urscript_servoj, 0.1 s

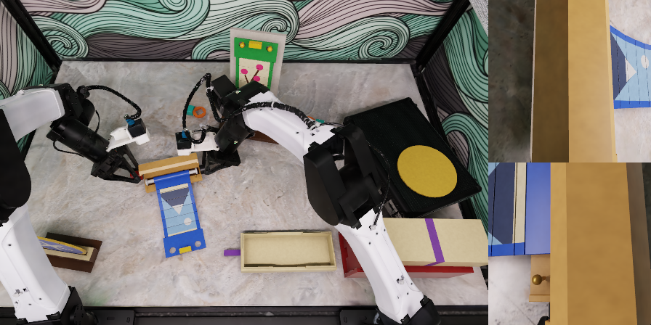R joints 37 146 124 -61 -34 -63, 358 77 32, -25 51 -82, 96 25 -13, 24. L joints 8 125 86 -74 36 82, 329 245 51, -22 -64 -74, -86 -23 46, 39. Camera 11 -5 708, 47 -1 -88, 0 -100 1
servoj([0.6391, 2.5398, 2.1623, -1.0661, -0.5986, -1.1021]) # right
rq_move(191) # right
servoj([0.1326, 2.1772, 1.5065, -1.2945, 0.6342, 1.4255]) # left
rq_move(149) # left

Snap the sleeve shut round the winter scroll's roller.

servoj([0.6431, 2.5362, 2.1591, -1.0613, -0.5976, -1.0948]) # right
rq_move(255) # right
servoj([0.1331, 2.1787, 1.5052, -1.2956, 0.6339, 1.4245]) # left
rq_move(146) # left
